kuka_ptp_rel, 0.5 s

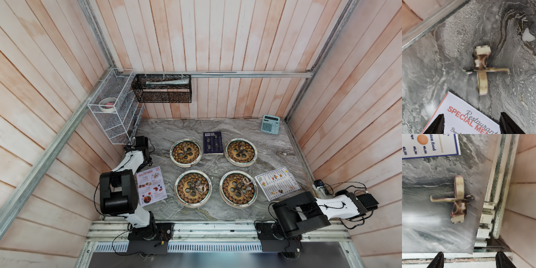R joints -78 64 41 -50 -16 -87, 91 -511 88, 33 -21 -92, 14 -95 26, 48. L joints 8 91 57 -37 -22 -42, 326 413 74, 24 41 -88, 81 -58 -5, 51. Camera -138 49 907, 64 1 -77, 0 -100 -2

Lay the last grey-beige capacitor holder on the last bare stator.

R: PTP_REL {A1 -0.13, A2 0.00, A3 -0.01, A4 -0.10, A5 -0.07, A6 0.14}
R: GRIP(48.3)
L: PTP_REL {A1 -0.02, A2 -0.02, A3 -0.03, A4 0.00, A5 -0.16, A6 -0.13}
L: GRIP(52.4)
